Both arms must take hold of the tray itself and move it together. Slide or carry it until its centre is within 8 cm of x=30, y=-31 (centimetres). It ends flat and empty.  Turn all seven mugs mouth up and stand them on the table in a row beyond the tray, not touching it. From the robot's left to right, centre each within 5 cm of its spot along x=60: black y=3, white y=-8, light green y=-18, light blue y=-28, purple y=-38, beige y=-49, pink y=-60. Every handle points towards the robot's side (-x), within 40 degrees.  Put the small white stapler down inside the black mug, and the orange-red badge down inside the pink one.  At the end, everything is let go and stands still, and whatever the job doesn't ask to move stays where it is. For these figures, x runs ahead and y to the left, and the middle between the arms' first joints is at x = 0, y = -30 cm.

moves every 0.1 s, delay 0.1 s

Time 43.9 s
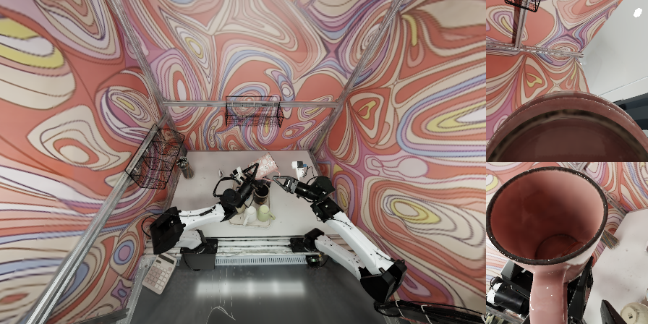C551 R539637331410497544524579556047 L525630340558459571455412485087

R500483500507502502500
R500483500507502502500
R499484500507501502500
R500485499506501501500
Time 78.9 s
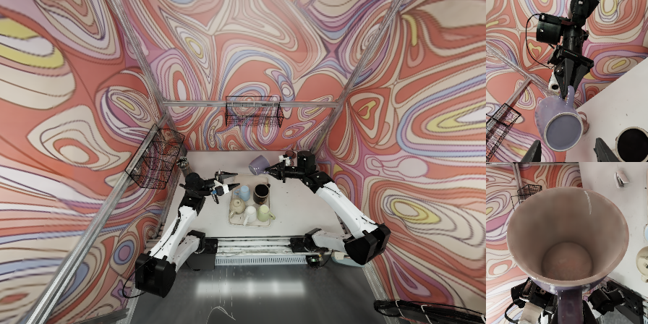C551 R533645347411533532528594482013 L499638329597493521519575436046

R505529525508502484490 L496533505487487509500
R505532527508503482490 L495532503488487510500
R505533529509503481490 L495534503487486511500
R504527526508502484490 L496531503489488510500
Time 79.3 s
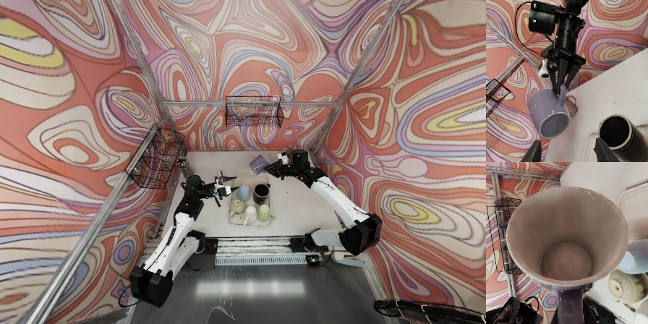C551 R534655357420546539545588489013 L498644328594503533523565428046

R505530527508502483490 L495532503488487511500
R504531528509502482490 L493531503487486511500
R503526525508502484490 L494526502489488510500
R502528527509502483490 L493525501489488510500
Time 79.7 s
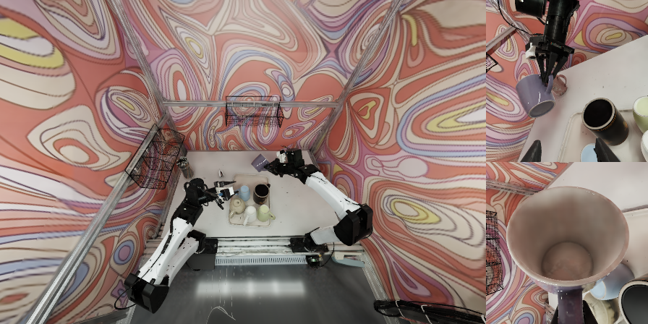C551 R536663366431556546560580493013 L497652327589516543528555421046

R501527530510502482490 L492524501488487511500
R500521527510502485490 L493518500491489509500
R501522530511502484490 L493516500491488509500
R502523533512503483490 L492516500490487510500
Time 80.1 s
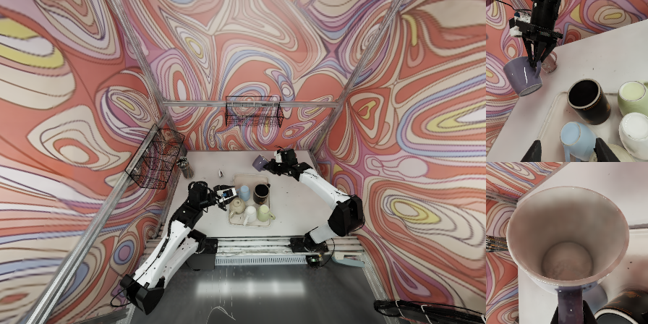C551 R537673373443564551573568496013 L495660325582531548532544416046

R500519530512502485490 L493512501492489509500
R500522533512503484490 L491512501492487509500
R501523534513503483490 L491514501491486509500
R501518531512503486490 L493511501492489508500
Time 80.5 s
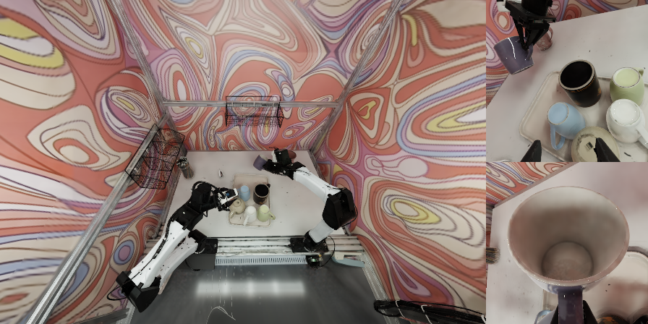C551 R538681381455569557584555500013 L494666323574544551538534414046

R502520533512503484490 L492511502492488508500
R503520535513504483490 L491513502490487509500
R501516532512504485490 L494513501492490508500
R502519534513504484490 L493515501491489509500
